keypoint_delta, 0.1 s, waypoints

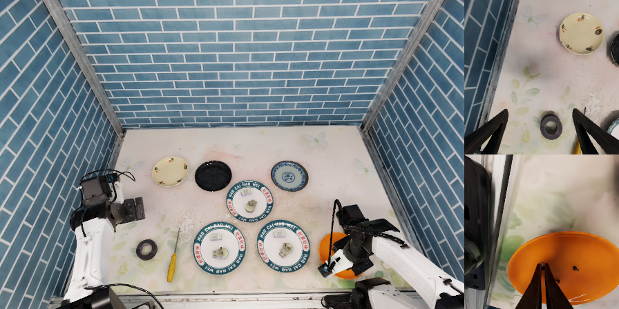R 348 874 232, 2 100 -5, -44 5 90, 4. L -352 755 363, -12 87 48, 97 1 22, 93. Camera 899, -1 79 62, 100 1 0

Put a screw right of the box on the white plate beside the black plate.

R481460525496501514500499506 L500500500499500501500500499
